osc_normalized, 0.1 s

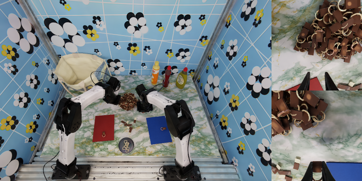R 373 -101 58, 16 9 -98, 7 -99 -8, 15. L 426 93 85, 26 -13 -96, -31 -95 5, 26. Camera -120 -60 886, 63 1 -77, 1 -100 -1

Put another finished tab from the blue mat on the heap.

[0.103, 0.049, -0.008, -0.010, -0.046, 0.107, 0.78, -0.167, 0.062, 0.003, 0.009, 0.075, 0.112, 0.44]
